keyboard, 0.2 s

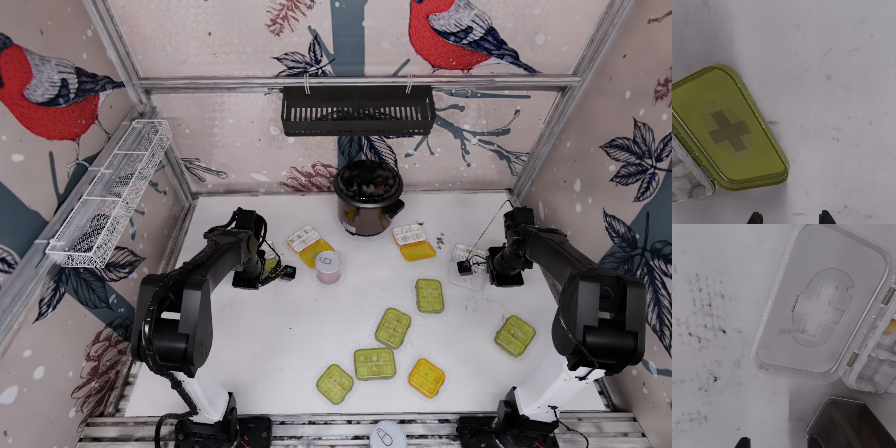R 418 802 492, 3 97 22, -1 -22 97, 25. L -225 803 489, -6 97 23, -8 22 -97, 24. Camera 872, 0 76 65, 100 1 0

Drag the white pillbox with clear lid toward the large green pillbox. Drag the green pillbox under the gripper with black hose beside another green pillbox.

R> w4 q2 x1 L> a5 f1 w2 e1
